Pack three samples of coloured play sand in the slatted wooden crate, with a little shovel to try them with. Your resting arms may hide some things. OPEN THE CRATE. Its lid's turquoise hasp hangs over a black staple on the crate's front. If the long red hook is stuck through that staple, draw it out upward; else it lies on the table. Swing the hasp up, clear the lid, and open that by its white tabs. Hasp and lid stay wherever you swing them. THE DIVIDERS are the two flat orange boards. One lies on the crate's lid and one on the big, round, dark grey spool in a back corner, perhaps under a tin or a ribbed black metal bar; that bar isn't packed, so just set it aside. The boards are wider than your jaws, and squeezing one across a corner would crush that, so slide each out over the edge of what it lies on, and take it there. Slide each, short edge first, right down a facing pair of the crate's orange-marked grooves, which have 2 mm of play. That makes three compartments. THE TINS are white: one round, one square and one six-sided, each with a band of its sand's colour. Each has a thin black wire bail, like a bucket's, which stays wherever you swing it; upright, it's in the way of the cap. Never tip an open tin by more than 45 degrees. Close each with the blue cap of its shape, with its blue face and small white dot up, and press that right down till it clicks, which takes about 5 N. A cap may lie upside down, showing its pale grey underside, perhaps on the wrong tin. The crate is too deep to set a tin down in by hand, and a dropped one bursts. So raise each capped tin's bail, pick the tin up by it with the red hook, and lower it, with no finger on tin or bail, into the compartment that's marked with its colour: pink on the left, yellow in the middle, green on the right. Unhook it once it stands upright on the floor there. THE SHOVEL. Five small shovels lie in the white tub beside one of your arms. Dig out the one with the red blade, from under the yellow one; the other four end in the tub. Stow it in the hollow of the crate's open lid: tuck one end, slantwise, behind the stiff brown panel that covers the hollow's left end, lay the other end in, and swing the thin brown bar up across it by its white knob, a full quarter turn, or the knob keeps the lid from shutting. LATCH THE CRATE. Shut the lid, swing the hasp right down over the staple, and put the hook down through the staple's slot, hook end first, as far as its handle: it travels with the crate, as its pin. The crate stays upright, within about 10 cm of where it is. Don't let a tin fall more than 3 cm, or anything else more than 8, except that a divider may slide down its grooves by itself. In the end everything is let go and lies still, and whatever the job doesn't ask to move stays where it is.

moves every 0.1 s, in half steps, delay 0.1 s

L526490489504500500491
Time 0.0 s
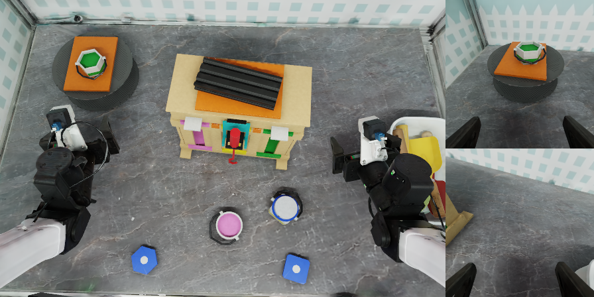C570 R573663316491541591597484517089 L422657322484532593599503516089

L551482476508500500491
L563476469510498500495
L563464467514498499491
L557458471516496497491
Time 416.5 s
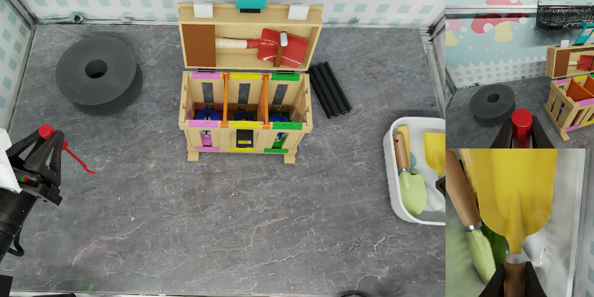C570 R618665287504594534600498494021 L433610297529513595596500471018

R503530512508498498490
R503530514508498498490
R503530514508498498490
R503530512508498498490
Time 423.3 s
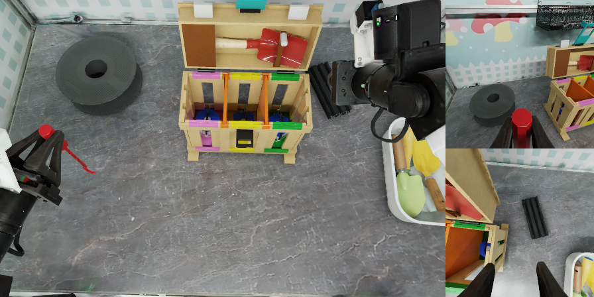C570 R552621330497579561600499506048 L433610297529513595596500471018

R448412556526508499500
R452416552526508501500
R456418548526508501500
R472428537522510501500
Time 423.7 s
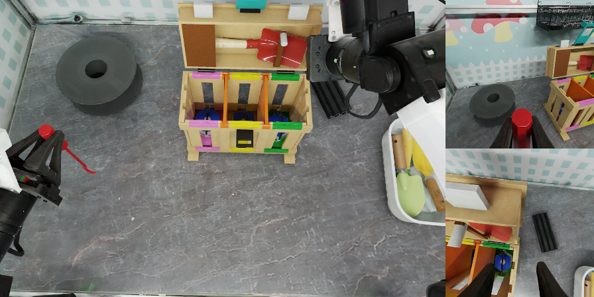C570 R542614338496576565600499508048 L433610297529513595596500471018

R460420544524508501500
R446408554528508503500
R458420544526508503500
R483442523520508501500
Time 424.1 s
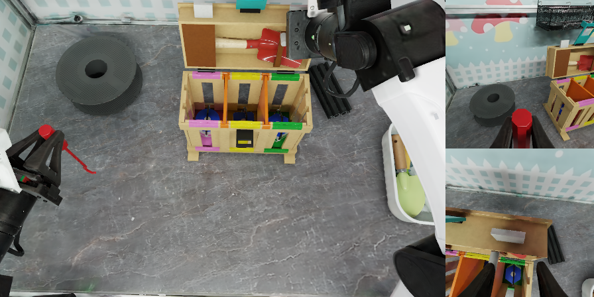C570 R531607345494571571600500509048 L433610297529513595596500471018

R512462503512510499500
R516458507514510499500
R515454511516510501500
R515452513518510501500
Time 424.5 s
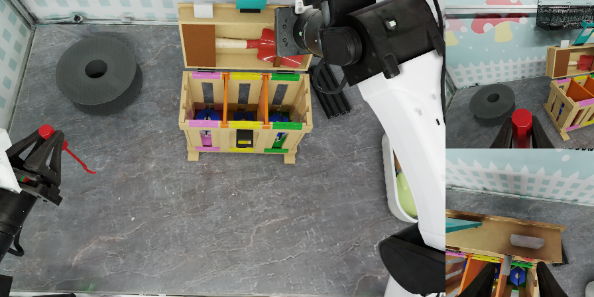C570 R531606344495571570600498508048 L433610297529513595596500471018

R511458512516508503500
R506470510512506501500
R504474508510504504500
R502476506508502504500
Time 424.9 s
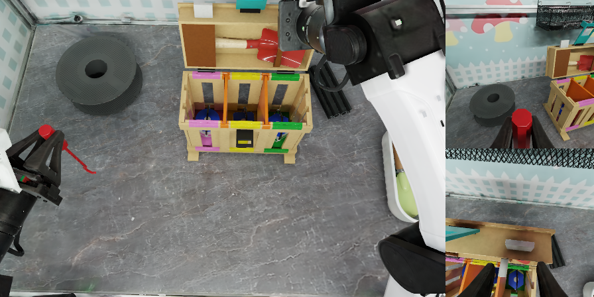C570 R532604345498568573600498505048 L433610297529513595596500471018

R500486502506500502500
R500490500
R500494498
R502496496
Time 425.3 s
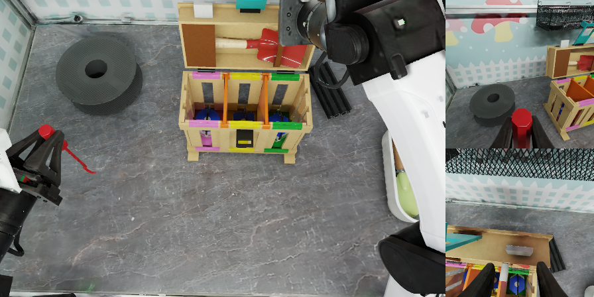C570 R532602346497566575600499505048 L433610297529513595596500471018

R502498494
R502500494
R502498494
R502498496
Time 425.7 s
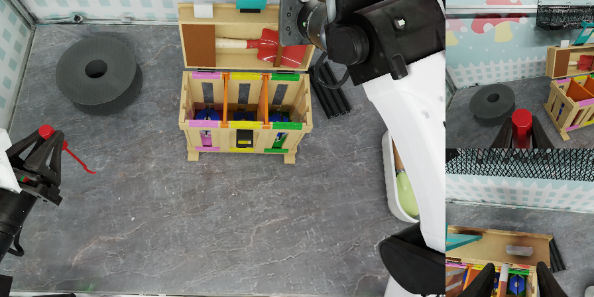C570 R532602346497566575600499505048 L433610297529513595596500471018

hold
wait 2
R500508510
R501514520
R501520526
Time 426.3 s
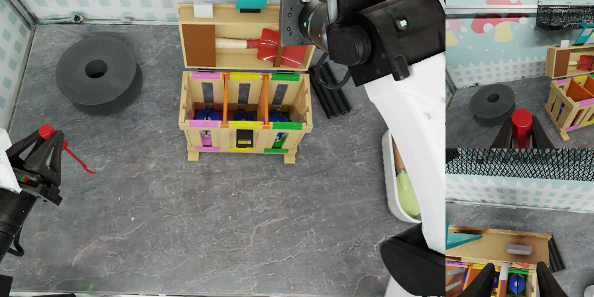C570 R533602346498566575600499504048 L433610297529513595596500471018

R499522530
R493528532
R489534533
R487540533
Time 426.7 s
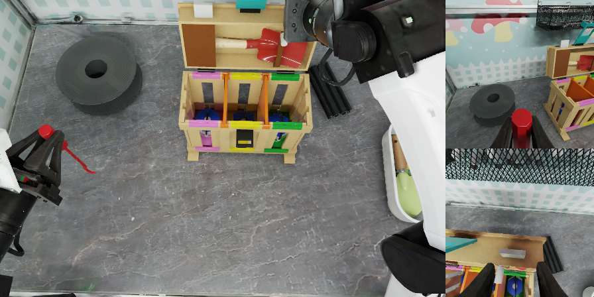C570 R534602348498565576600499504048 L433610297529513595596500471018

R487542533
R489546533
R489548531494498500500
R491548526494498498500
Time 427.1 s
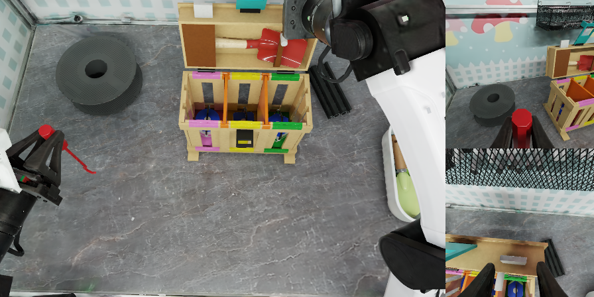C570 R534602349497564577600499504048 L433610297529513595596500471018

R489546523492498498500
R489542521494498498500
R491542520494498498500
R491536518494498498500
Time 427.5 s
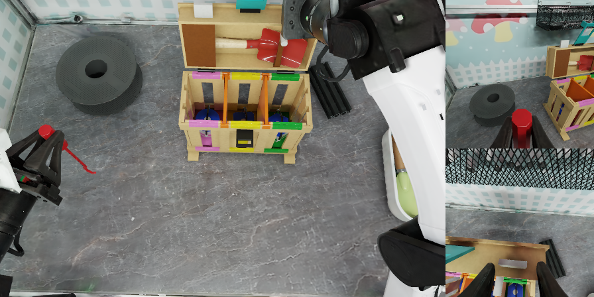C570 R534603350497564577600499504048 L433610297529513595596500471018

R493534516494498498500
R494526510
R498504502
R500492496
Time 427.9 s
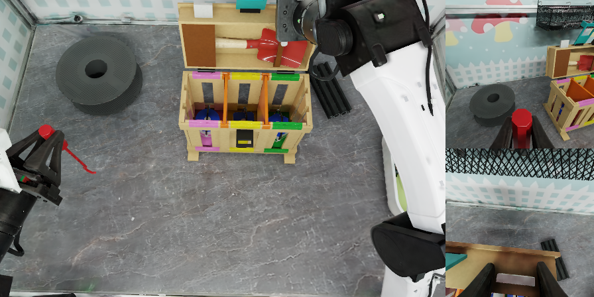C570 R532609353497567575600499505048 L433610297529513595596500471018

R500492496
R500492496
R502492496
R502492496
R502494498
R502494498
R502494498
R502494498
R502494498
R502496498
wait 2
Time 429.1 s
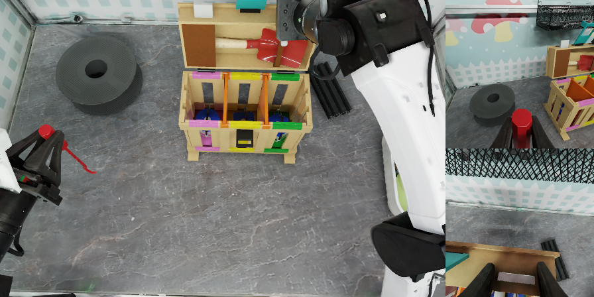C570 R532608353497566575600499505048 L433610297529513595596500471018

hold
R502500498500502500495
R502500498500502500495
R502500498500502500493
R500500498500502500493
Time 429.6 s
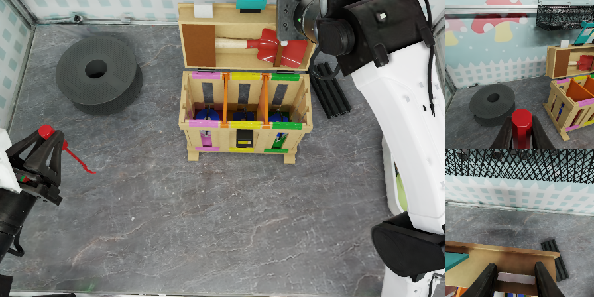C570 R532608353497566575600499505042 L433610297529513595596500471018

R500500498500502500493
R502500498500500500493
R502500498500500500493
R500500498500500500493
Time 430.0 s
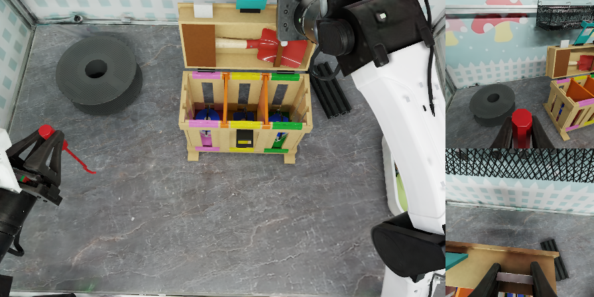C570 R533608352498567575600498505033 L433610297529513595596500471018

R498496500500500500493
R498498500500500500495
R498496500500500502495
R498496500500500500506
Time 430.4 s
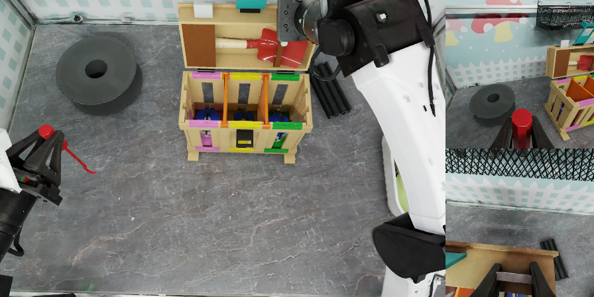C570 R533608352498567575600498505033 L433610297529513595596500471018

hold
hold
hold
hold
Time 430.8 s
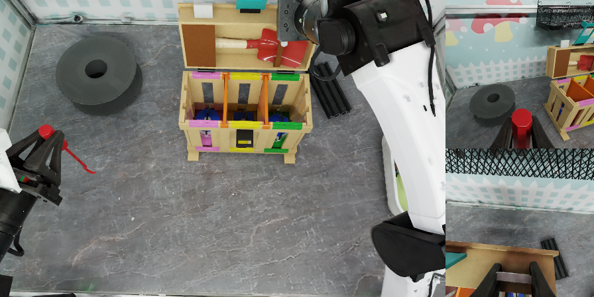C570 R533608352498567574600499504033 L433610297529513595596500471018

hold
hold
hold
R496490490508500502500
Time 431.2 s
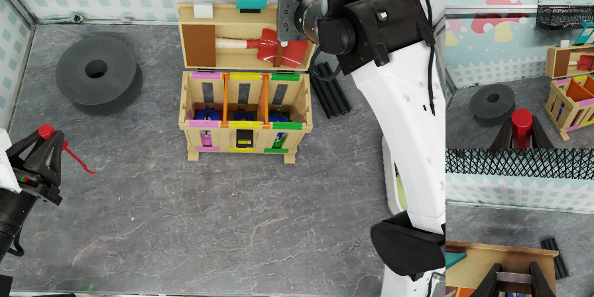C570 R533608352498567574600499504033 L433610297529513595596500471018

R493484480514498501500
R494484464516500501500
R494486452514500501500
R495490442512498499500
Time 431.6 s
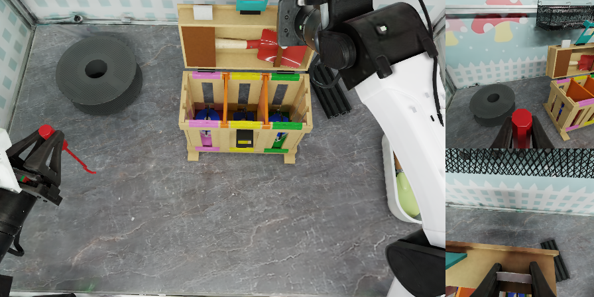C570 R533607349498561579600500503032 L433610297529513595596500471018

R495494436512498499500
R495500430512498499500
R495506428514498499500
R495512428514498499500
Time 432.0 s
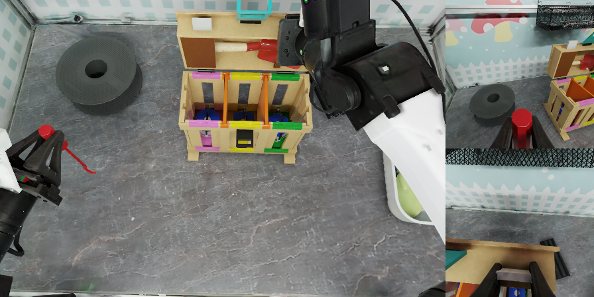C570 R533607341498556583600499503032 L433610297529513595596500471018

R495520428514498499500
R495528430516500501500
R495534432516500503500
R495542432518500505500
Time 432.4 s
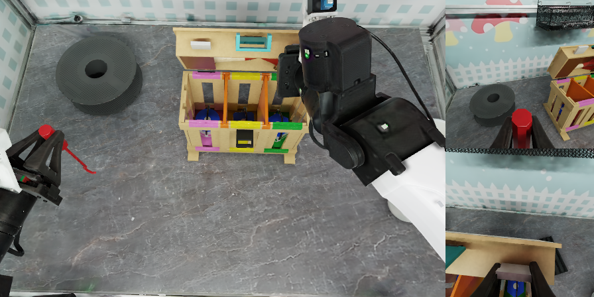C570 R532609330498547588600496504032 L433610297529513595596500471018

R495548436518502507500
R495556438518502507500
R495562442518502509500
R496568446518502509500
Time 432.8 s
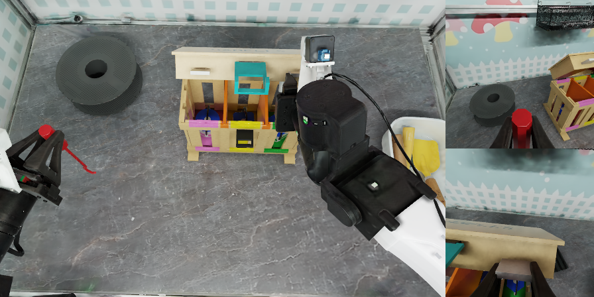C570 R532615320498535594600495504033 L433610297529513595596500471018

R496574448518500509500
R498580456514500507500
R498586460512498505500
R498594466506498502500
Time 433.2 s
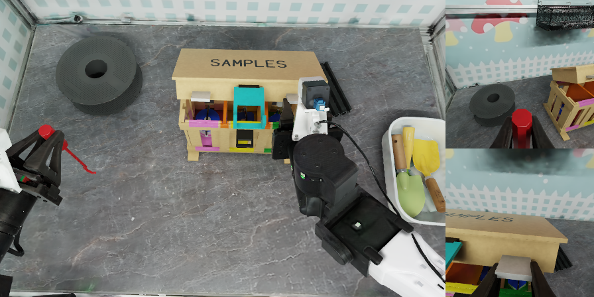C570 R532622314498525597600496503033 L433610297529513595596500471018

R501600468
R503598474494498496500
R503598478490498494500
R505600480488496493500
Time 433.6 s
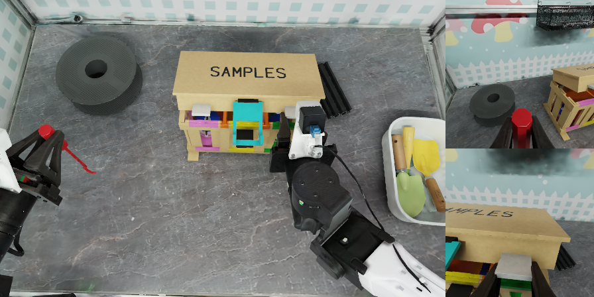C570 R531627311498519598600497503033 L433610297529513595596500471018

R505604480484496491500
R507606480481496489500
R505606478477496489500
R505608478477496489500
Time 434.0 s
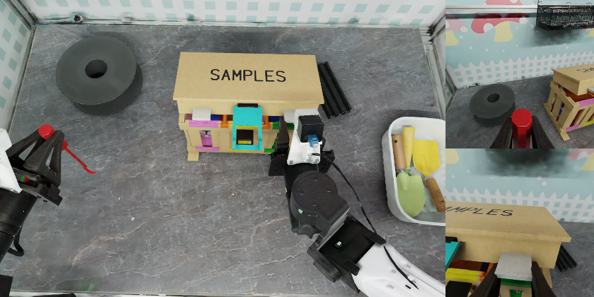C570 R531630311498516599600497503033 L433610297529513595596500471018

R505610480475496487500
R507612480475496487500
R507610480473496487500
R507606480473494487500
